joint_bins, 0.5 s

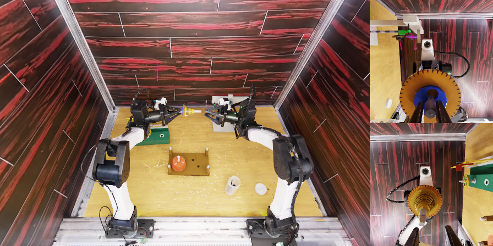R joints 14 112 73 37 -62 90, 452 -46 259, 26 96 -1, -2 -1 -100, 30. L joints -7 108 70 38 68 -90, 447 97 272, 27 -96 0, 0 -1 100, 11. Camera -124 62 885, 63 0 -77, 0 -100 -1

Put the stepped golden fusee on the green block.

161 122 132 93 176 88 83 142 118 125 109 131 142 0
